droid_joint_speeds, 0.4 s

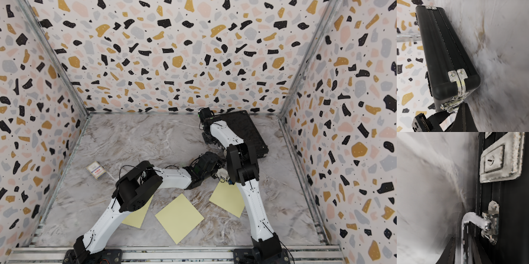R joints 20 147 127 -52 20 -2, 553 -169 19, 40 -22 -89, 24 -91 34, 18. L joints -54 140 91 22 -7 86, 401 -198 42, 63 -64 -44, -33 29 -90, 0. Camera -125 -54 887, 64 -2 -77, -1 -100 2

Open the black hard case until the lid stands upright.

[0.00, 0.01, 0.01, -0.01, -0.03, 0.01, 0.83, -0.01, 0.02, 0.03, -0.02, 0.00, 0.00, 1.00]
